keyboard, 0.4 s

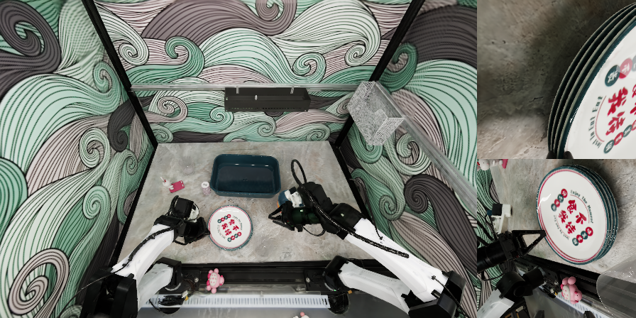R 129 677 289, -72 67 20, 64 74 -19, 27. L -134 834 292, 50 85 17, 81 -52 27, 8. Camera 884, 0 76 65, 100 0 0

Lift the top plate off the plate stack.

R> x1 L> x8
